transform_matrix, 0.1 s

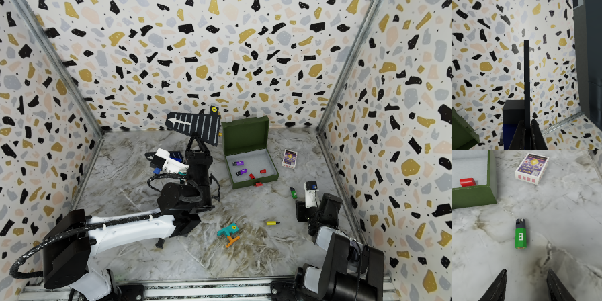R 297 -371 55, 78 3 -62, 4 -100 1, 43. L 316 18 421, 95 9 31, -28 -25 93, 5. Camera -119 -55 884, 64 -2 -77, -3 -100 0
right matrix: 0.621 0.041 0.783 0.297 0.034 -0.999 0.025 -0.371 0.783 0.011 -0.622 0.055; gripper: 0.043
left matrix: -0.159 -0.279 0.947 0.316 0.965 -0.246 0.089 0.018 0.208 0.928 0.309 0.421; gripper: 0.005

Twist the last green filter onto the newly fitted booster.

right matrix: 0.578 0.065 0.813 0.302 0.037 -0.998 0.054 -0.364 0.815 -0.001 -0.579 0.046; gripper: 0.044
left matrix: -0.157 -0.281 0.947 0.316 0.965 -0.246 0.087 0.018 0.208 0.928 0.310 0.421; gripper: 0.000
